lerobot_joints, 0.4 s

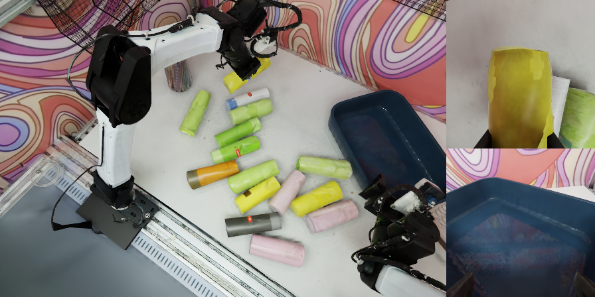R joints 4 97 21 57 6 6, 400 -293 91, 95 -3 -32, -5 -100 -7, 92. L joints -11 120 101 -44 0 13, 502 210 116, 43 -10 -90, -38 -92 -8, 38. Camera 42 -5 699, 32 22 -92, 55 -84 -1
{"right_j1.pos": 4.4, "right_j2.pos": 97.1, "right_j3.pos": 21.5, "right_j4.pos": 57.3, "right_j5.pos": 5.8, "right_j6.pos": 5.9, "right_grip.pos": 100, "left_j1.pos": -10.9, "left_j2.pos": 120.0, "left_j3.pos": 100.6, "left_j4.pos": -44.0, "left_j5.pos": 0.5, "left_j6.pos": 13.4, "left_grip.pos": 41}

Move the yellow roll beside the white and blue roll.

{"right_j1.pos": 4.4, "right_j2.pos": 97.1, "right_j3.pos": 21.5, "right_j4.pos": 57.3, "right_j5.pos": 5.8, "right_j6.pos": 5.9, "right_grip.pos": 100, "left_j1.pos": -3.3, "left_j2.pos": 120.6, "left_j3.pos": 84.7, "left_j4.pos": -21.2, "left_j5.pos": -4.9, "left_j6.pos": 2.6, "left_grip.pos": 0}
